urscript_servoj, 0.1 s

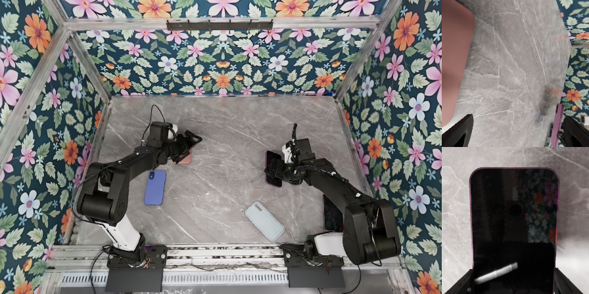R joints 12 78 43 -28 -18 27, 288 -197 81, 33 38 -86, -12 -89 -43, 71. L joints -12 99 53 2 32 -51, 402 125 99, 47 -64 -61, 19 -60 78, 94. Camera -121 10 970, 51 0 -86, -1 -100 -1
servoj([0.2013, 1.3668, 0.7448, -0.4948, -0.3090, 0.4633]) # right
rq_move(63) # right
servoj([-0.2128, 1.7340, 0.9280, 0.0315, 0.5586, -0.8951]) # left
rq_move(2) # left

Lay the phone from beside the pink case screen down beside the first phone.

servoj([0.2539, 1.3280, 0.7270, -0.3046, -0.4437, 0.6378]) # right
rq_move(107) # right
servoj([-0.1930, 1.7095, 0.8817, 0.2392, 0.7078, -0.9916]) # left
rq_move(1) # left
